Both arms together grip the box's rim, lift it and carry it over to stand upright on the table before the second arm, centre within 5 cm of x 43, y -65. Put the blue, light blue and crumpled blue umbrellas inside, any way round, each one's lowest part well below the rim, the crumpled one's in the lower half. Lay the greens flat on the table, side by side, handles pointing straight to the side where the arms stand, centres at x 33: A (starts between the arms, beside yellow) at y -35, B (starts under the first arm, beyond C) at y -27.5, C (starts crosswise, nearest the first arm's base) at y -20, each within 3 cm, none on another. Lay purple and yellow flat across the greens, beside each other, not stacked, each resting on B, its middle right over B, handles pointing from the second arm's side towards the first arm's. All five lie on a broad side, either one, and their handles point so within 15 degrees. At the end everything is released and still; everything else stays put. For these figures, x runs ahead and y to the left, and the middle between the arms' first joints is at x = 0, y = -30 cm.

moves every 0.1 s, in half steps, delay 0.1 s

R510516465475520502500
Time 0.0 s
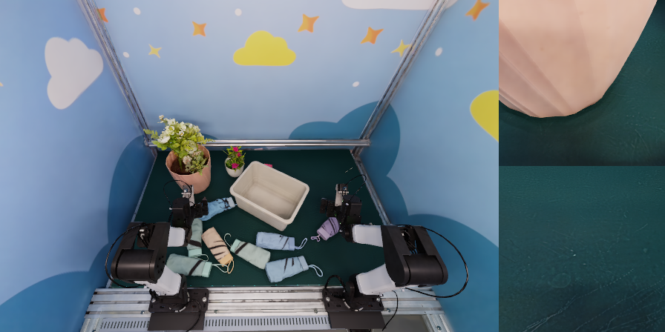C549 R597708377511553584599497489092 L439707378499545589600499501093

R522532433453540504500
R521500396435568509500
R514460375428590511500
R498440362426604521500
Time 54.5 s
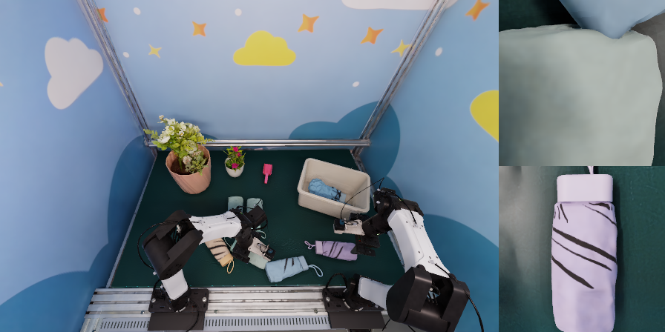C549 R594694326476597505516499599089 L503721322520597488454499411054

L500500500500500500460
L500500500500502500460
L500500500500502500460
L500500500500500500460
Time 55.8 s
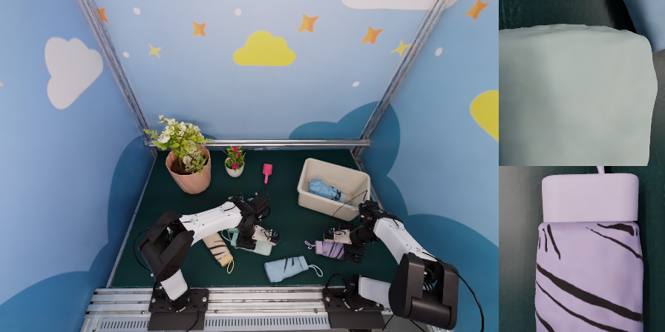C549 R591717326476597504517500599089 L506707331521598496490498401049

R490536504503502499500 L548468597503358499490
R497520503 L546480596503358499490
R499514502 L547482594503358499490
R500510500 L548480592505358498490
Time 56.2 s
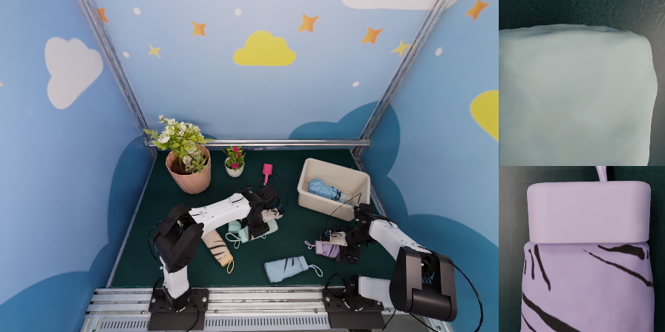C549 R589720327476597505517499599089 L513706344516598508554498416049

R498510499 L548478590507358499490
R499510497 L550486591510364498490
R498510495 L550494591512368497490
R500508496 L546526581510390496490
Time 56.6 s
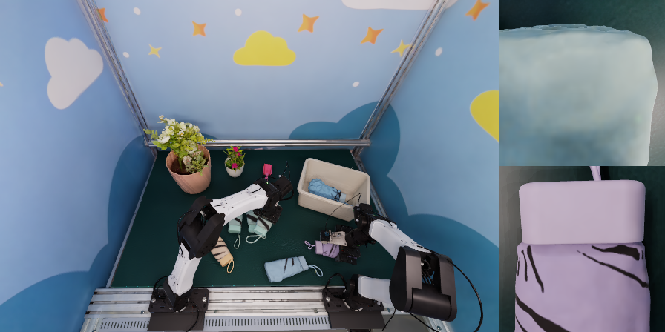C549 R589721327476597506517499598089 L523707358507598518594500465049

R498504499 L541550572511412494490
L522564546510446498490
L511562531509472499490
L507534520509488499490
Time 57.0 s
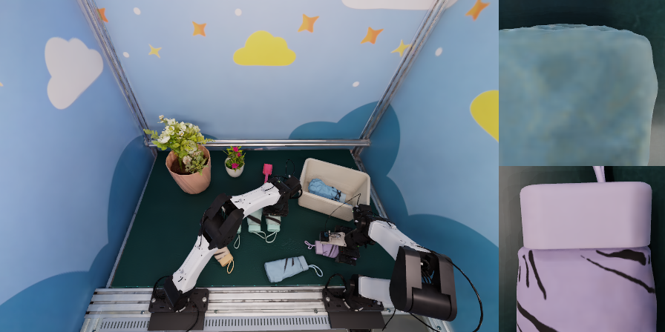C549 R589721327476597506518498598089 L528720365500598518600501497049

L502516516509494499490
L499508513508496501490
L496508509507496503490
L497506507505498504490
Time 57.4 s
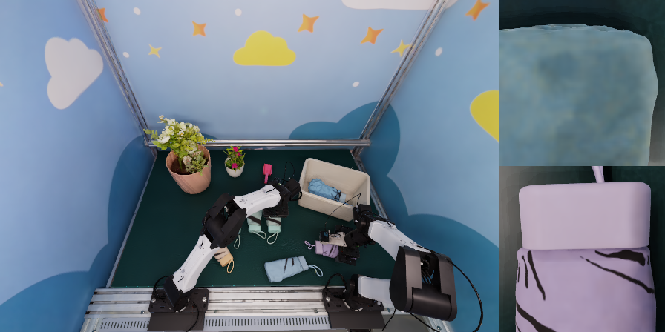C549 R589721327476597506518498598089 L528721366501598520600499499049

L495504507505498504490
L495504507505498504490
L495502507505498504490
L495504507
L496502505
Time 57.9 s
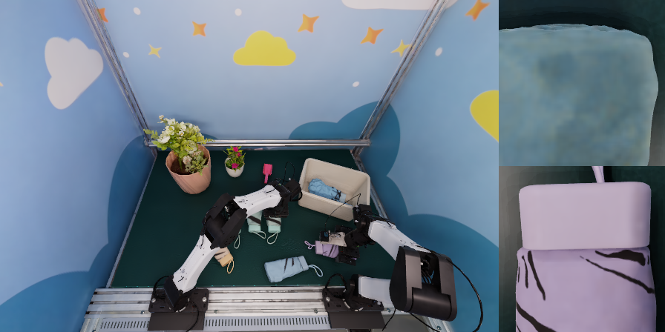C549 R589721327476597506518498598089 L528721366500598522600500499049

L496502505
L498502504
hold
hold
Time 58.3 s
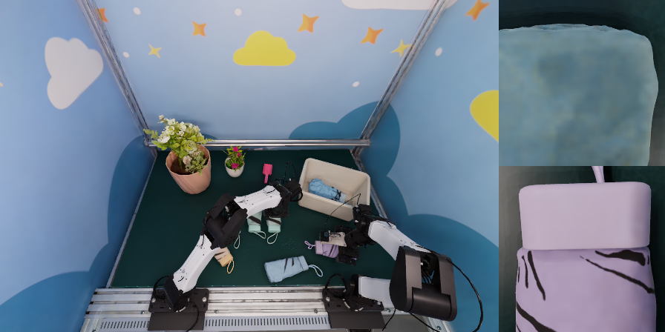C549 R589721327476597506518498598089 L528721366499597523600501499049

hold
hold
R501500498500500500460 L502498501501500498524
R501500498500500500460 L502498501501500498524
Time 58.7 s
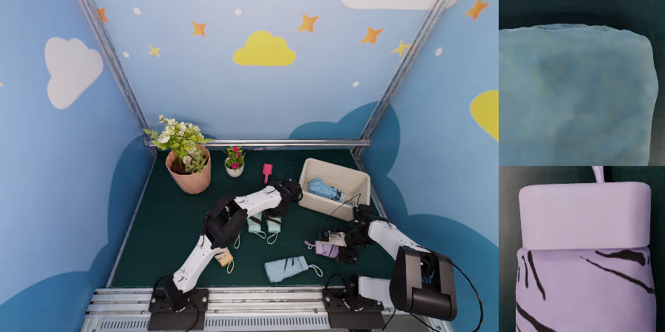C549 R589721327476597506518498598071 L528722366499597523600501499051

R501500498500500500460 L502498501501500498521
R502500501500500500460
R502498501500500500460
R502498501500500500460
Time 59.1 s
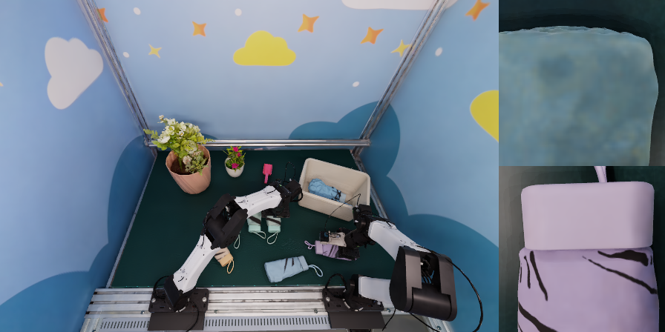C549 R589721326476597506518499598051 L528722367499597523600501500071

R502498501500498500460
L489474489494500504500
L480446481492498508500
R496474485493500501490 L477400477496492505500
R492448468484502502490 L478360475503484499500
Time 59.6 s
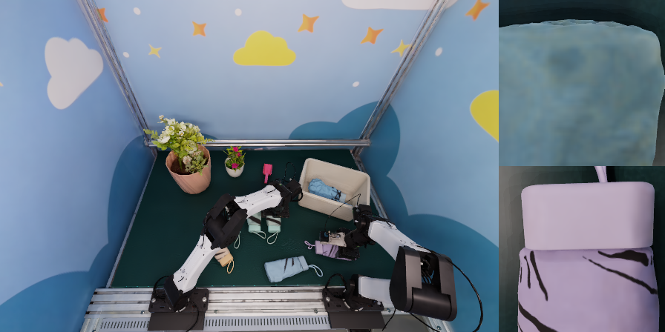C549 R589721326476597505518499598051 L527719365496598521600504501071

R483402480486504503490 L453350458511472494500
R475364502494506499490 L430348444519462491500
R439360535503506499490 L396382417520454493517
R408376552505508498490 L378422404519450497517
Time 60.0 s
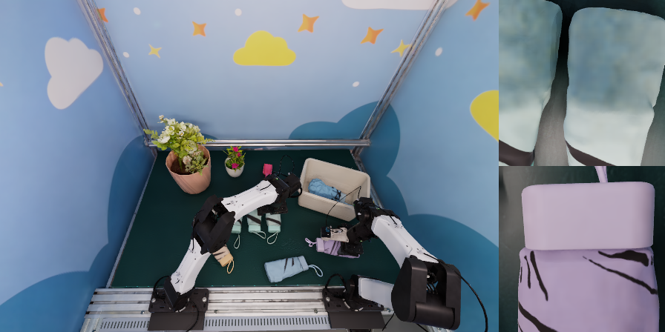C549 R585704328476597503516501599051 L518700358495596526599500516079

R374420557502506501490 L366456397516448503509
R356452567502508501490 L366468401516446503500
R348478572502506501490 L369466405519446502500
R342482580506506502490 L365464403519446502500
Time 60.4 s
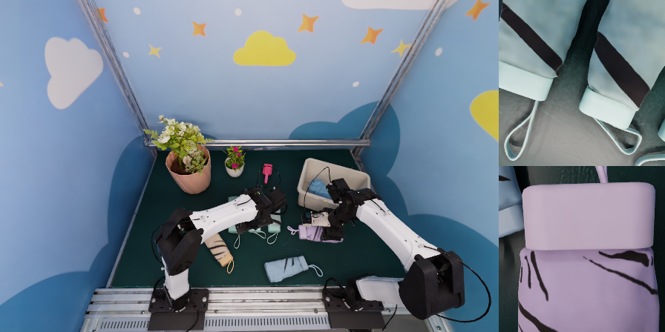C549 R562696335477597498507503600051 L497697340485595528592503539088

R339480588509504504490 L371474406516452503500
R335478591509504504490 L374486407514456504500
R333478590511502505490 L402494430508470506500
R332482587511500505490 L428494450507480505500
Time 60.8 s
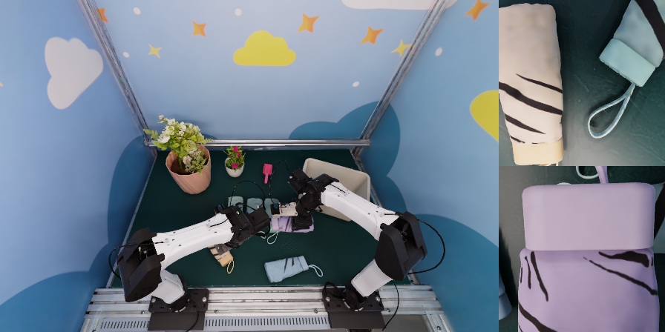C549 R536695346478598496501504600051 L479695325479593531582500557088

R340498584512498507490 L459490474505488504500
R346514580513498510490 L472490484502494505500
R388546563511500509490 L480490491502496505500
R419568552511502509490 L480490491
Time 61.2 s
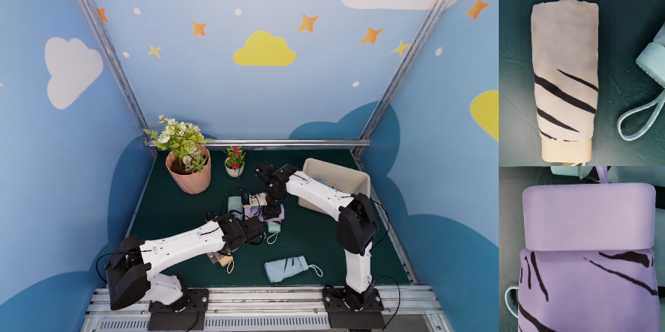C549 R512700357477597498496501600051 L476695323477592531579499561088

R457566534510504507490 L482490492
R474560526510504507490 L482490492
R486542518508504506490 L483492493
R489530515507504505490 L487494495
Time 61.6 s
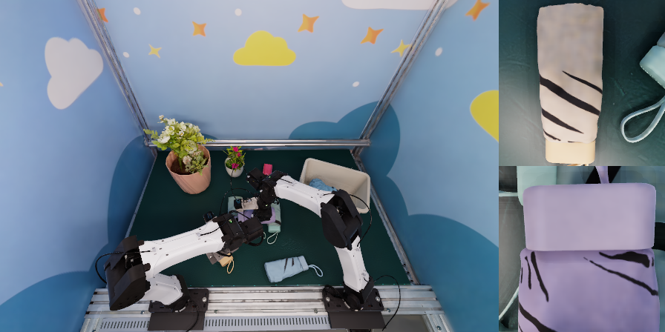C549 R509711357478597497496502600051 L475694322476592532579499562088

R486514518507504505490 L493498497
R483504519508504506490
R485500520508504506490
R486498518508504506490
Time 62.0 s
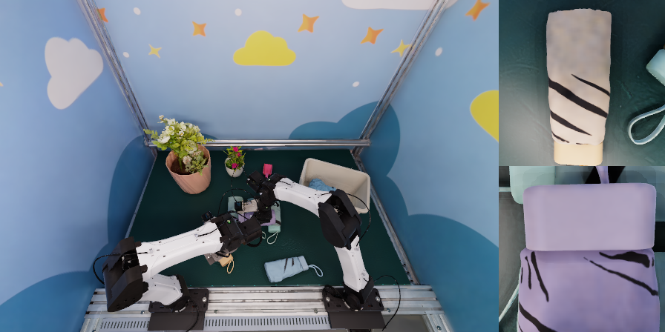C549 R509713358477597497496502600051 L474694322475591532579500562088

R487498516507504505490
R489498515507504505490
R490498513505504504490
R492500509
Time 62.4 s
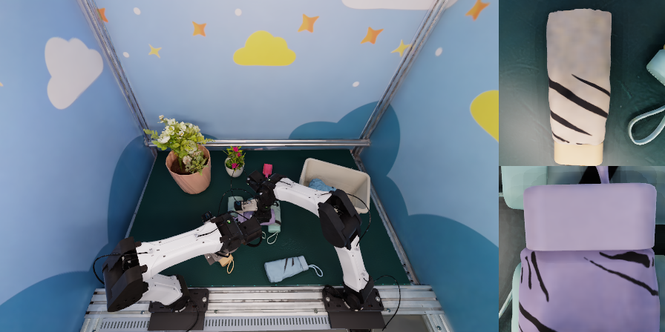C549 R508713359476597499497500600051 L473694322475591532579500562088

R496500505
hold
hold
hold
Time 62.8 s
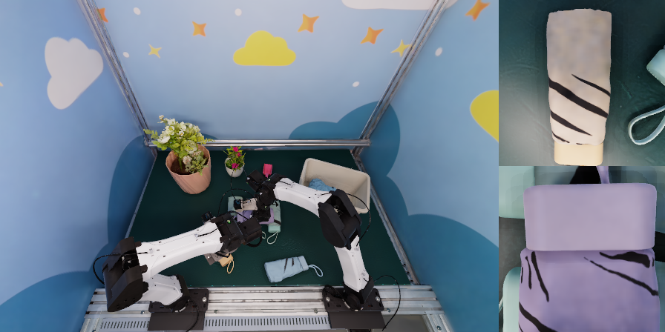C549 R508713360475597500498499600051 L473694322475591532579500562088

hold
R501502498500500500530
R501502498500498500530
R501500498500500500525
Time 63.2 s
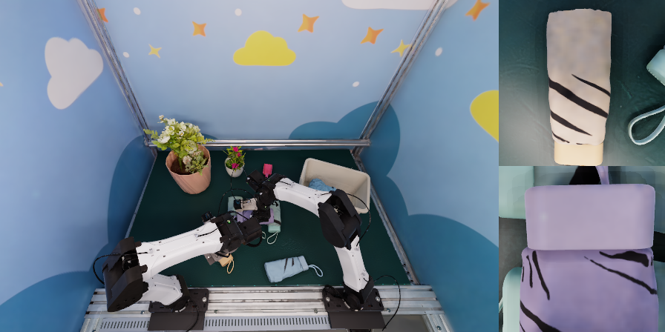C549 R508713360475597501498499600079 L473694322475591532579500562088

hold
R503502497
hold
L509516510502504494500
